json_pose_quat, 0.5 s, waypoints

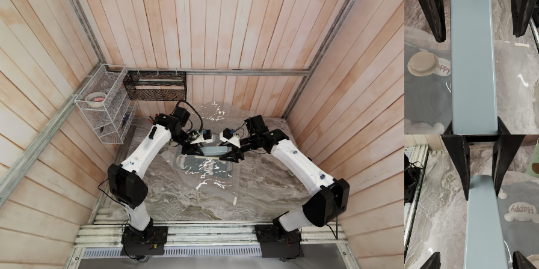R 280 -44 265, 3 84 -53, 100 -7 -4, 66. L 295 45 251, -7 -68 -73, -100 9 1, 32. Camera -121 55 881, 63 -2 -78, -1 -100 1
{"right": {"position": [0.280, -0.044, 0.265], "rotation": [0.343, -0.647, -0.590, -0.340], "gripper": 0.066}, "left": {"position": [0.295, 0.045, 0.251], "rotation": [0.274, 0.627, -0.687, 0.243], "gripper": 0.032}}

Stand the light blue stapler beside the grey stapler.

{"right": {"position": [0.287, -0.040, 0.262], "rotation": [0.325, -0.651, -0.588, -0.353], "gripper": 0.065}, "left": {"position": [0.295, 0.046, 0.249], "rotation": [0.273, 0.630, -0.686, 0.241], "gripper": 0.021}}
